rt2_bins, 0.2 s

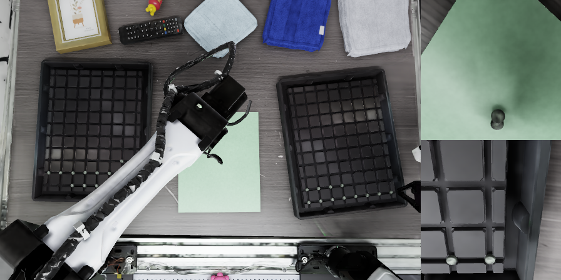R 179 -450 75, -1 0 -100, 11 -99 0, 29. L 304 42 41, -2 1 -100, 62 -78 -2, 19. Camera 259 27 609, 7 -1 -100, 1 -100 1

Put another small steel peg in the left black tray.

0 128 128 128 128 128 128 173 128 127 121 127 127 124 200
